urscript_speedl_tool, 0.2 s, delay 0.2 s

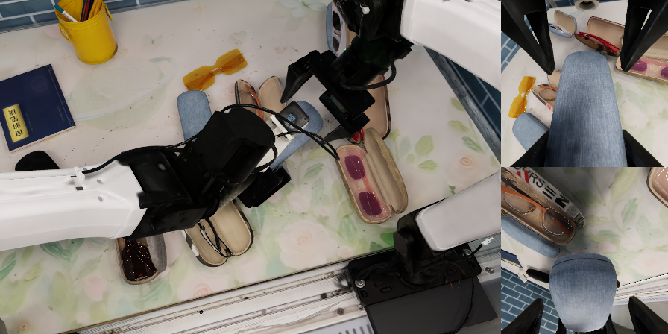R 82 540 410, -50 87 -6, 64 32 -70, 81. L 17 548 355, 41 59 69, 64 35 -68, 62. Camera 694, -1 86 51, 100 1 0

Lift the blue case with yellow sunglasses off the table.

speedl(in_tool([0.002, -0.002, 0.026, 0.00, 0.00, 0.00]), a=5) # right
rq_move(25) # right
speedl(in_tool([0.000, 0.000, 0.000, 0.00, 0.00, 0.00]), a=5) # left
rq_move(126) # left
